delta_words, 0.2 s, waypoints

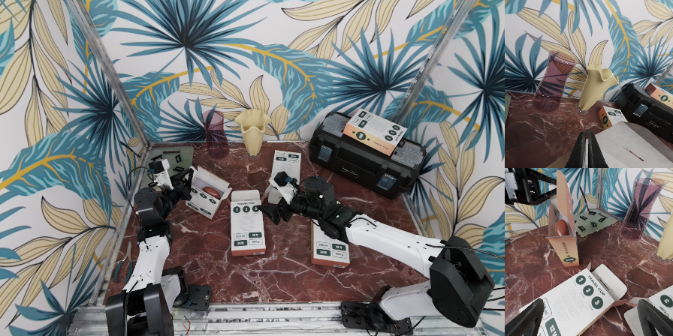R 49 675 406, -79 38 48, 54 4 84, 90. L -207 643 480, 41 2 91, 82 -44 -36, 2. Camera 883, 0 79 61, 100 0 0

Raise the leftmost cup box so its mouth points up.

R left 32 up 17 away 6 tipaway 3 ccw 3 tipleft 2 open 1 L left 17 down 15 away 5 tipaway 5 cw 4 tipleft 15 close 2
